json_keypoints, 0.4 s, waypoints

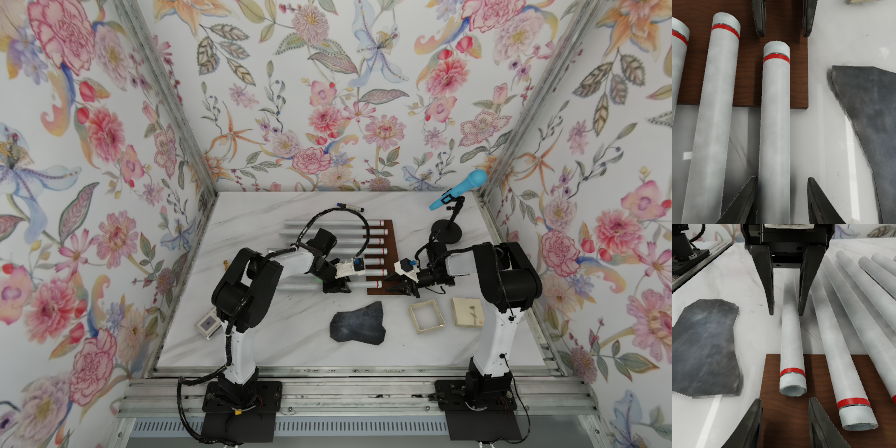R 314 -112 29, -3 94 -34, 100 2 -3, 33. L 312 22 26, -3 -62 -79, -100 -2 5, 35. Camera -133 63 887, 63 0 -77, -1 -100 0
{"right": {"points": [317.7, -225.1, 69.9, 287.8, -112.8, 30.0, 340.6, -111.8, 28.3]}, "left": {"points": [315.2, 96.2, 120.9, 284.3, 21.9, 27.7, 339.6, 22.8, 25.1]}}

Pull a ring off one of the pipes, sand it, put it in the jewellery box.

{"right": {"points": [320.9, -212.9, 68.2, 293.3, -100.7, 26.5, 346.0, -100.2, 26.2]}, "left": {"points": [317.7, 97.1, 120.6, 289.6, 21.2, 27.9, 344.4, 22.0, 26.8]}}
